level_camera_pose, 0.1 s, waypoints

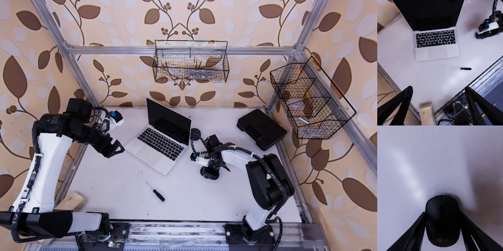R 91 865 404, -24 97 8, 37 1 93, 57. L -299 595 398, 30 89 34, 75 -1 -66, 93. Camera 888, -1 77 63, 100 1 0
R523716351476597508537501593057 L425649349530589534575499434093

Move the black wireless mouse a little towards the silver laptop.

R523710350477597509537500593016 L425649349530589534576499435093
